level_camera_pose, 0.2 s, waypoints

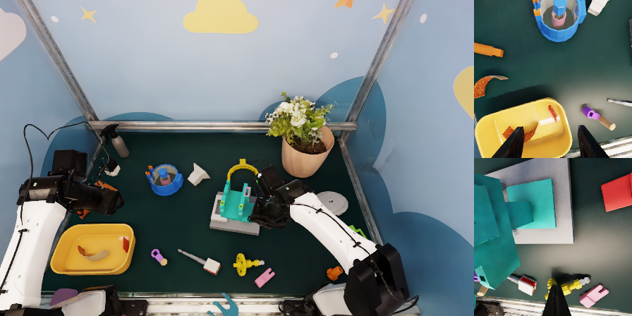R 79 762 357, -26 95 14, 92 29 -27, 0. L -372 667 376, 10 91 41, 97 1 -26, 55. Camera 898, 0 77 63, 100 0 0
R520691339474595514592529473000 L407667344510591541597501474055

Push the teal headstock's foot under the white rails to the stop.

R517693342446583512581555482000 L407667344510591541597501475056
